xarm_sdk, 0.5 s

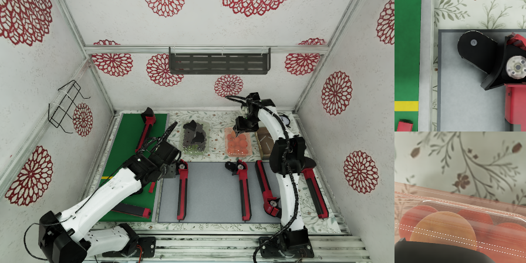R 527 -192 95, 25 22 -94, 8 -98 -21, 57. L 253 171 190, 54 0 -84, -1 -100 -1, 56. Camera -133 32 892, 63 1 -77, 0 -100 -1
right.set_servo_cartesian([527.4, -192.0, 95.0, -167.6, -15.1, 1.2])
right.set_gripper_position(517)
left.set_servo_cartesian([253.5, 171.1, 190.3, -179.5, -32.8, -0.9])
left.set_gripper_position(513)

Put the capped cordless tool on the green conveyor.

right.set_gripper_position(140)
left.set_servo_cartesian([210.3, 144.4, 157.8, -175.6, -40.2, 0.0])
left.set_gripper_position(525)
